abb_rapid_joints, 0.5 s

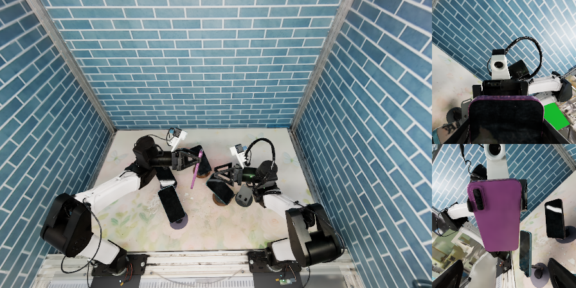R joints 12 80 32 63 -74 62, 260 -86 262, 7 99 7, 68 0 -73, 93. L joints -26 89 59 32 63 -46, 294 -15 308, -1 -100 0, -72 0 70, 71. Camera -124 -76 884, 65 -1 -76, -2 -100 -1
T_ROB_R: MoveAbsJ [12.2,79.8,31.5,63.3,-73.7,61.8], vmax, fine, tool0;
T_ROB_R: g_MoveTo 93.2;
T_ROB_L: MoveAbsJ [-26.3,89.1,58.5,32.1,63.5,-46.1], vmax, fine, tool0;
T_ROB_L: g_MoveTo 71.3;

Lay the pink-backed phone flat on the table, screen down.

T_ROB_R: MoveAbsJ [12.2,78.8,31.9,63.2,-72.7,61.0], vmax, fine, tool0;
T_ROB_L: g_MoveTo 60.9;
